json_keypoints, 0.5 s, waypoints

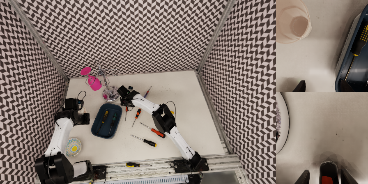R 452 66 21, 37 18 -91, -14 -96 -25, 42. L 290 332 130, 32 0 -95, 1 -100 0, 49. Camera -93 -8 993, 55 -1 -84, -7 -100 -3
{"right": {"points": [407.6, 44.0, 130.1, 456.5, 95.4, 28.5, 447.8, 36.2, 13.1]}, "left": {"points": [251.8, 332.0, 243.7, 290.4, 297.6, 130.1, 289.9, 366.6, 129.9]}}

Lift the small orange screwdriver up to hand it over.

{"right": {"points": [408.4, 44.6, 132.1, 453.8, 76.0, 25.1, 450.9, 56.8, 20.1]}, "left": {"points": [252.9, 331.0, 243.7, 291.3, 295.2, 130.4, 290.8, 364.3, 129.5]}}
